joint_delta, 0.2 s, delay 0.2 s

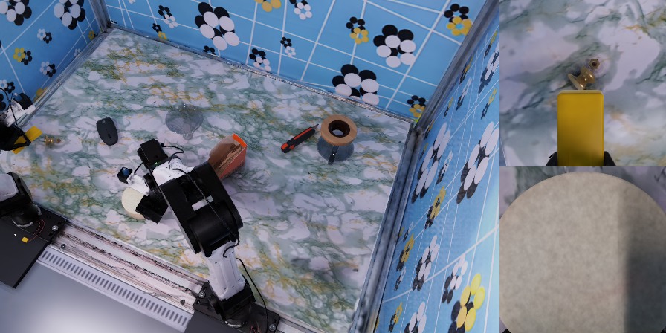R joints 57 100 55 -27 -13 -33, 165 9 26, -3 37 -93, 100 1 -3, 76. L joints 53 65 39 -52 21 63, 168 428 85, 39 -6 -92, -20 -98 -2, 29. Camera -190 -422 1011, 49 21 -85, 40 -92 0

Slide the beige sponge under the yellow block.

R544593620509520555501 L503515499504522505494
